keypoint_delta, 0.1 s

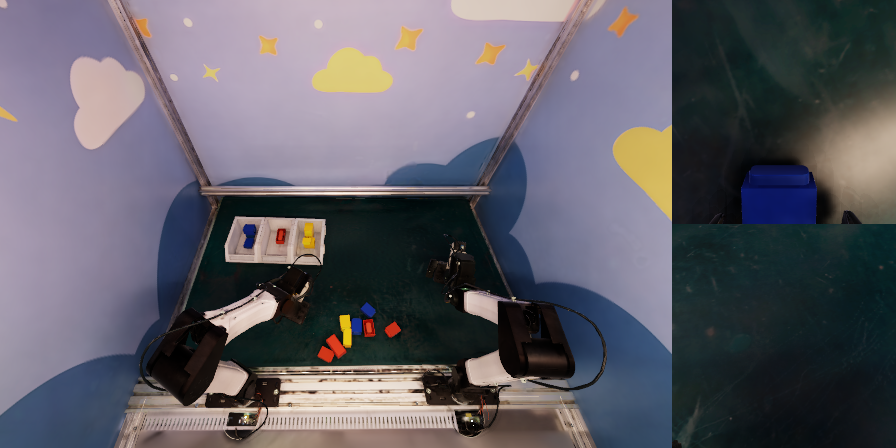R 393 846 486, 20 62 76, 97 1 -26, 97. L -128 885 342, 11 96 25, 91 1 -42, 53. Camera 908, 0 78 63, 100 0 0

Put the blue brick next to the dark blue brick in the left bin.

R500500500500499500500500500 L498505502507499495500501500
